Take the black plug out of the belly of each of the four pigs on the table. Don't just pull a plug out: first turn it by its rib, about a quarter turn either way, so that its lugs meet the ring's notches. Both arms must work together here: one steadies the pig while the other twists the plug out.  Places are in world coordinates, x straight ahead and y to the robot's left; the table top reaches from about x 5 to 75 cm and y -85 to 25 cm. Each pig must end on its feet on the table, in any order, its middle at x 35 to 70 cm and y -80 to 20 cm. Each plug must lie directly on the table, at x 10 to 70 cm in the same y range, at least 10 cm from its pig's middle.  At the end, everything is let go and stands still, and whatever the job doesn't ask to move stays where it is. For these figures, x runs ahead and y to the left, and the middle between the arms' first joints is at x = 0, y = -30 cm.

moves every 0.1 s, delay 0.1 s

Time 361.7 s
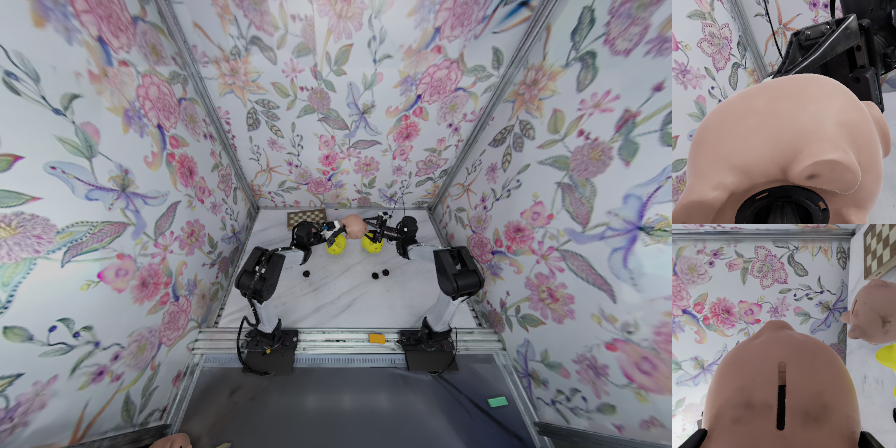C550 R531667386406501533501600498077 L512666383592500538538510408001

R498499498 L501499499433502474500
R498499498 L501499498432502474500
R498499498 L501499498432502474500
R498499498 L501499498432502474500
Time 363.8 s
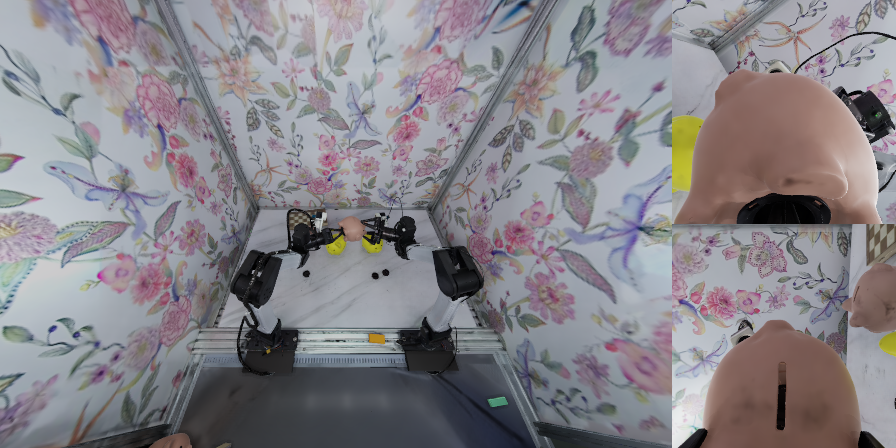C550 R528667383404502527501600498077 L509667378592502539523417449001

R530492524506509482490 L463502489490493516500
R540491532507512477490 L460505487488491520500
R548499537505513476490 L466514484487492521500
R551512536501513476490 L471521484486493521500
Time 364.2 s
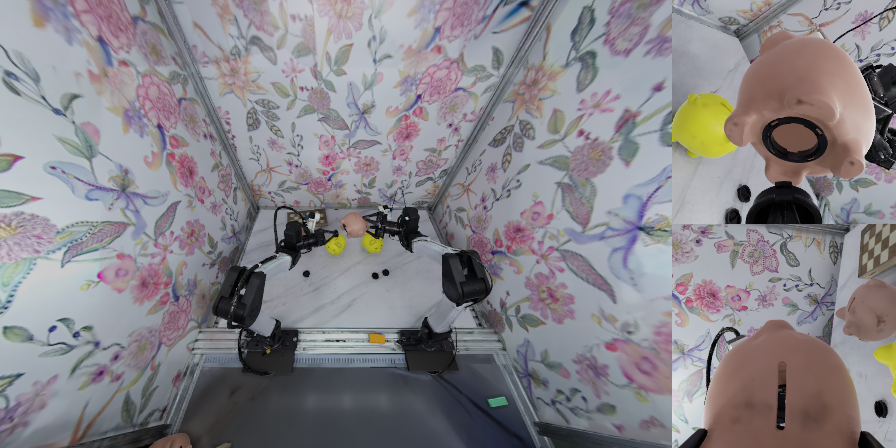C550 R534659388405512530516598511077 L499665373589518543537416460001

R550521533498512477490 L474522487487493519500
R550524533497512477490 L474519488488493519500
R551527535496512476490 L474515486489493519500
R549530534495511477490 L475510487491494518500
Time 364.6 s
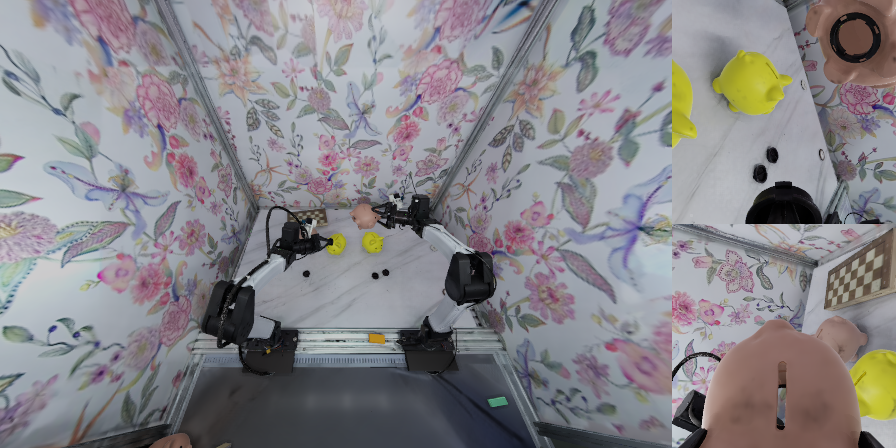C550 R547655398412528538536592517077 L494673366581542542554419476001

R551530533495511477490 L475511486492494518500
R553529532495511476490 L475514486491494518500
R551528529495511477490 L477514487492494517500
R553527529496511477490 L479515487491494518500
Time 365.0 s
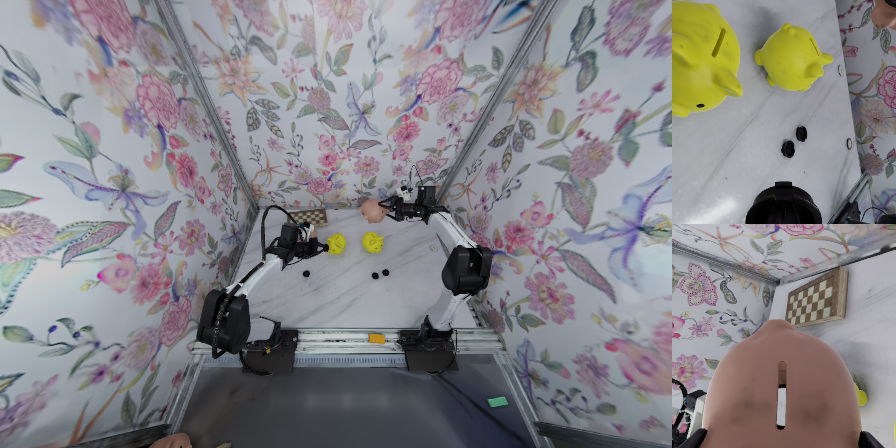C550 R556655406419539544551584518077 L489678362573556540565425487001

R554527529496511477490 L480516488491495518500
R552527527496511478490 L482514490493495517500
R554528528496511477490 L483517491492495518500
R556529528495511476490 L484521492491495519500
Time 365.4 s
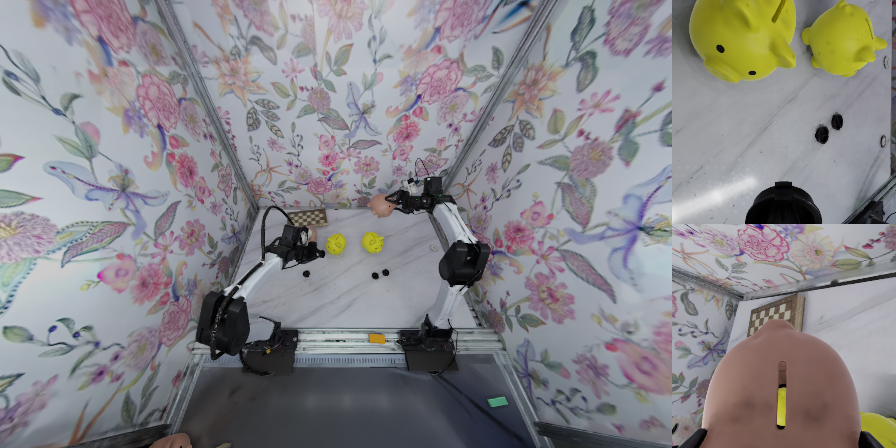C550 R566655414430550550566573519077 L485683358561570536576435498001

R554528526495511478490 L485520494491495517500
R555535525495511477490 L485524496490495518500
R556543523495512477490 L484526496489494519500
R552543522495511478490 L486522498490494517500
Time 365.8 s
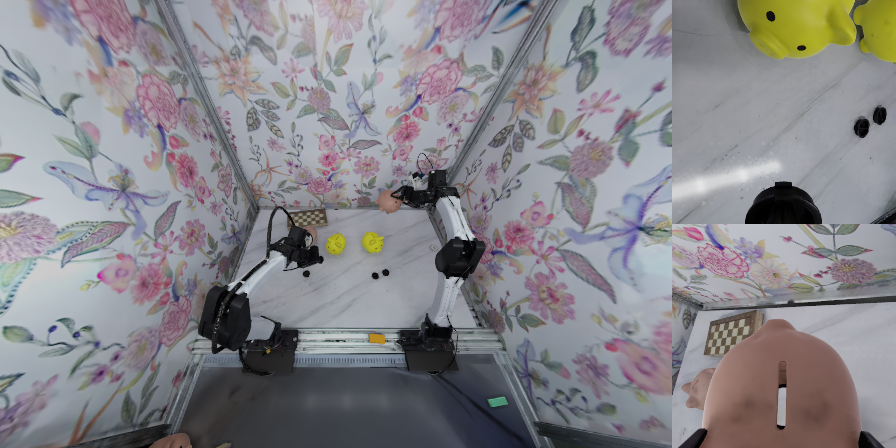C550 R577657423444560557580557519077 L483692355546584528586450507001

R549552519496512478490 L487522499490493517500
R546557518497512477490 L487523500489493517500
R542556516498511478490 L488521500490493516500
R537554513501512477490 L488522500490493517500
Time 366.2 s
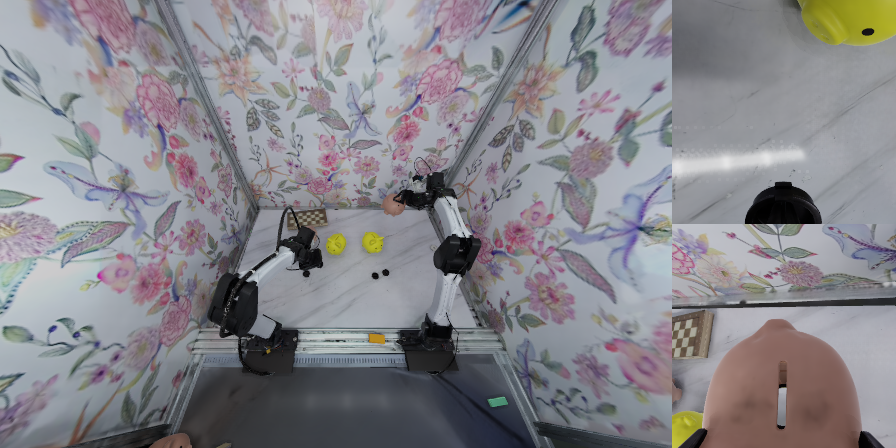C550 R584671426457569558589543514077 L482700354533592520592464516001

R532550512504512477490 L488521499490493517500
R526548508504511477490 L488521501490493517500
R520537509508511475490 L487524500488493518500
R520525510512511475490 L487524499488493519500
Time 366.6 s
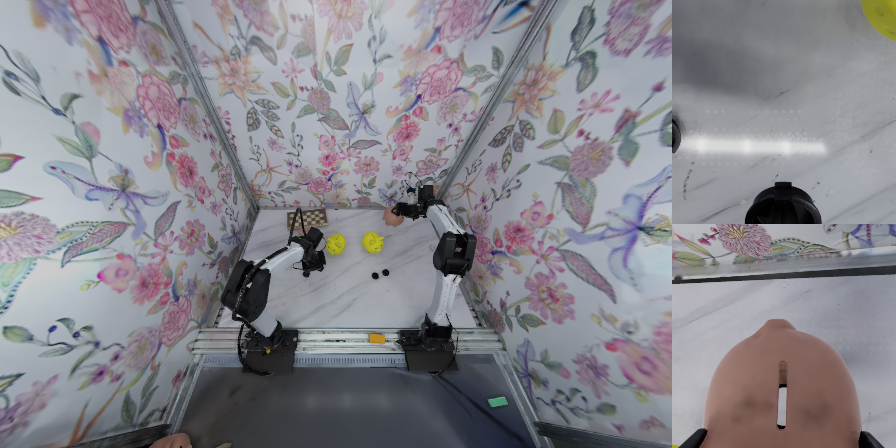C550 R584690426470576557595529511077 L482707354521597512595477522001

R522516510512511477490 L487521498489493517500
R524511511511511479490 L487520498490494516500
R526508512510511481490 L486517497492494514500
R526507509509511483490 L487516498493495513500
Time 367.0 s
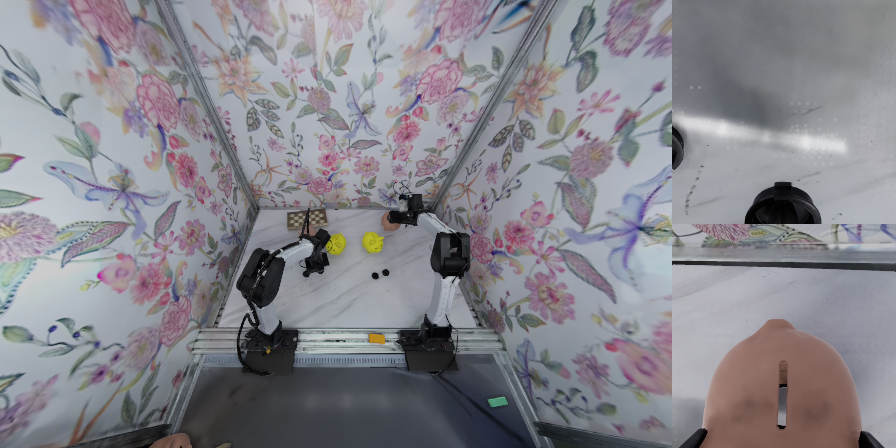C550 R583699426485576564599511511077 L482715355507600503596492528001

R525504507507511486490 L488512497494496511500
R525502506506510490490 L488509498496497508500
R525500506505509492490 L489507499497498506500
R526502504503509494490 L489507499498499505500
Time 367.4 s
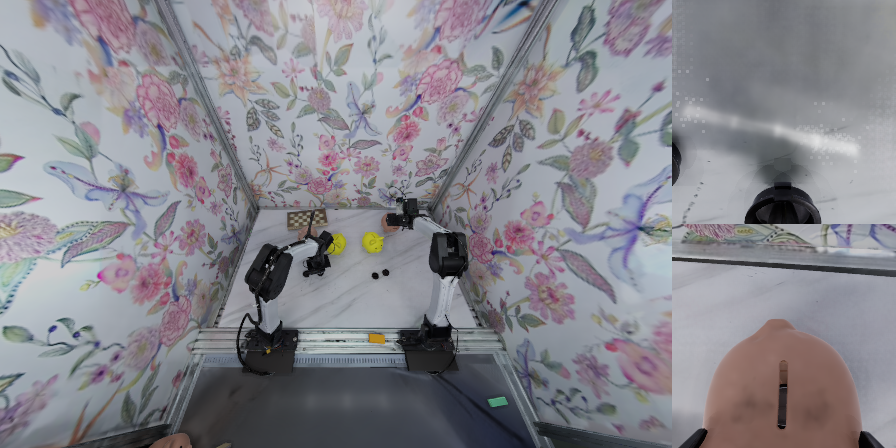C550 R583701427489573567599505510077 L482719354503600501595497530001

R525503503502509494490 L489509499498499505500
R524506502501508494490 L489511498498499505500
R524509501500508495490 L489512497498499505500
R523509501500508495490 L488511495497499505500
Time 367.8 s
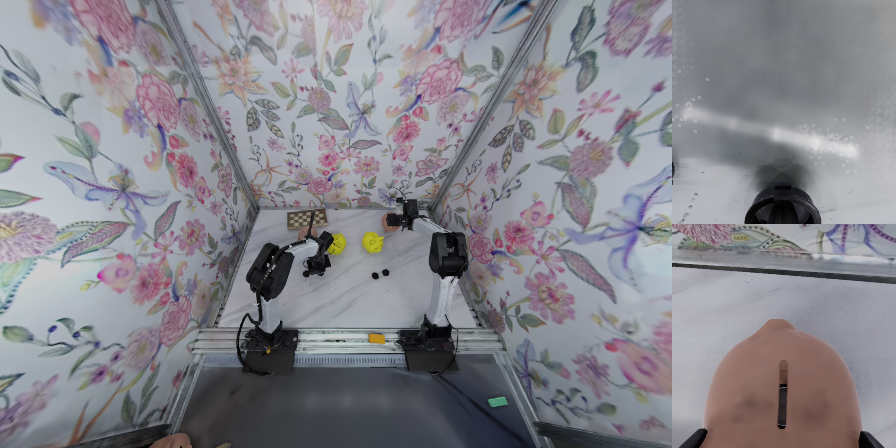C550 R583702428490572568599505510077 L482721355503600501595496530001

R523508501500508495490 L488508495497499505500
R523507500499508495490 L488505495497499505500
R523507500499508495490 L488504495497499505500
R523507500499508495490 L488504495497499505500
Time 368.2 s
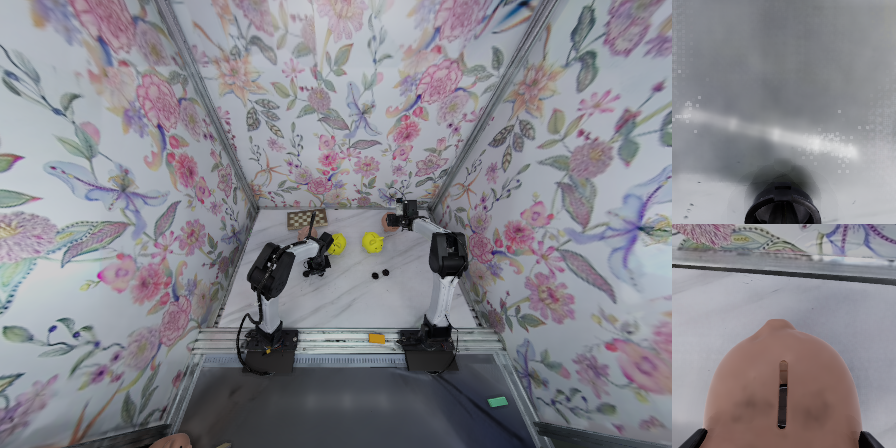C550 R583702428490572569599504510077 L482721355503600501595497530001

R523507500499508495490 L489504494497499505500
R522507500499508496490 L492503494497500504500
R516506500499506497490 L494501495498500502500
R513505500499505498490 L497500497
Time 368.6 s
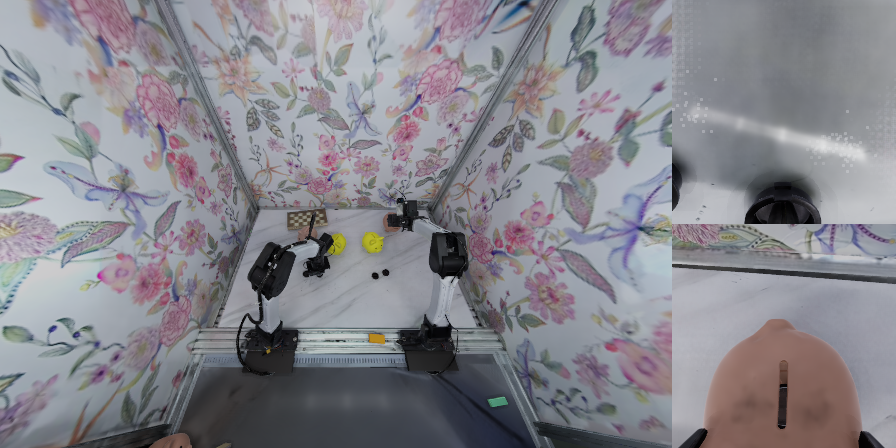C550 R586702428495572569600501506077 L480722354500600500595500530001

R508505499499503499490 L498500498
R503505499 L498500498
R500505498 L498500498
R499505498 L498500498
